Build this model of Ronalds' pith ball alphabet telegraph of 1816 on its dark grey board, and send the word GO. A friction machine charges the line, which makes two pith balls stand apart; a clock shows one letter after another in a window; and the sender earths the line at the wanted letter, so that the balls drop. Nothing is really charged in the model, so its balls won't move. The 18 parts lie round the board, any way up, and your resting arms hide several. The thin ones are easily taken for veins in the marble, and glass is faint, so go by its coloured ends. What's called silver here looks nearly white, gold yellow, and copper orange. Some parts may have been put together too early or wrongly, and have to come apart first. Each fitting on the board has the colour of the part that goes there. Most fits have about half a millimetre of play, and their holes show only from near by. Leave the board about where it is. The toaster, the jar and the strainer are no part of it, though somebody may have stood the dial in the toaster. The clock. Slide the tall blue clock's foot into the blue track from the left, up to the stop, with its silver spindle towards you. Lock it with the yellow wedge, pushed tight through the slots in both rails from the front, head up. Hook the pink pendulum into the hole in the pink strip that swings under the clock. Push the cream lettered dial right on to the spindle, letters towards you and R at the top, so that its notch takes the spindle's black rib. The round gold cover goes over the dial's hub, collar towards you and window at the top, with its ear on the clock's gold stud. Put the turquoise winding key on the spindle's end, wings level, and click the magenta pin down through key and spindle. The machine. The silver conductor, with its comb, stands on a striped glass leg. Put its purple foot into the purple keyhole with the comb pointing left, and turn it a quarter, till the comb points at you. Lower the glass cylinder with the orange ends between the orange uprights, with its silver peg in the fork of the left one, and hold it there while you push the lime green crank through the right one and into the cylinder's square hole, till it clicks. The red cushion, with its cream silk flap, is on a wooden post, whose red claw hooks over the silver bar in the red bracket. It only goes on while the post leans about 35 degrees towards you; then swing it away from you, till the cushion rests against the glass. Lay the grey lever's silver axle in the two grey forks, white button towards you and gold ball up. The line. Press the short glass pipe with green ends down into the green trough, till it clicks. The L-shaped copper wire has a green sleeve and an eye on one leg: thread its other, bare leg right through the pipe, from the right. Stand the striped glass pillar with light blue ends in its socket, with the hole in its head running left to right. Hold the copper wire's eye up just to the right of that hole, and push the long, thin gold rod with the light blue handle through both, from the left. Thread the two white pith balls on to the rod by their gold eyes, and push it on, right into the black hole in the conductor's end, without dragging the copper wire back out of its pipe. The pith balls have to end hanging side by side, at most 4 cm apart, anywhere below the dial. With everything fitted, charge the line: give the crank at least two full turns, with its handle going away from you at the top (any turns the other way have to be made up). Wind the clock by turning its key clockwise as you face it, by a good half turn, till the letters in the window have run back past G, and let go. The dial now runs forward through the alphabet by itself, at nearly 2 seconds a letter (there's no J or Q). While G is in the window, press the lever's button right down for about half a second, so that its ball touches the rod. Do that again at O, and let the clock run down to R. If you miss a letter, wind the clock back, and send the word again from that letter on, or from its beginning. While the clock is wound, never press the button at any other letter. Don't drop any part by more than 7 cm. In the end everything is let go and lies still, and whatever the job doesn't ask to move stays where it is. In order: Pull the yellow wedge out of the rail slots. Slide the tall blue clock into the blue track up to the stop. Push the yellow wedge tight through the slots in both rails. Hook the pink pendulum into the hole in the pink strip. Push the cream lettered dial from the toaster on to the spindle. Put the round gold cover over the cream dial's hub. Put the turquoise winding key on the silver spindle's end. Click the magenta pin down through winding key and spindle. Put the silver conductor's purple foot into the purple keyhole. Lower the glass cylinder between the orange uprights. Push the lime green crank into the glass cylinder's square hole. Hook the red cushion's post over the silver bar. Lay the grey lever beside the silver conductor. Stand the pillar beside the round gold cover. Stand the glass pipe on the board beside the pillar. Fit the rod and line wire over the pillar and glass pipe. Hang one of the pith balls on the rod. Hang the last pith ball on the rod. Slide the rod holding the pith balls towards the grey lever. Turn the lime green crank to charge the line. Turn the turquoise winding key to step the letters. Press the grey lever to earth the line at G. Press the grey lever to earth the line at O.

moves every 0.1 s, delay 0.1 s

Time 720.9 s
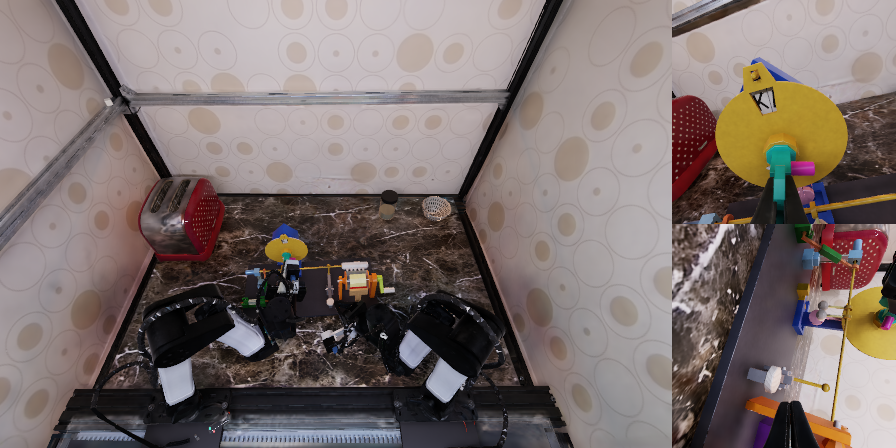C551 R500704341434534567475406524000 L465682361492499600593535508006

L499500499496499553495
L499500499496499553495
L499500499496499553495
L499500500496499553495
L499500500496499553495
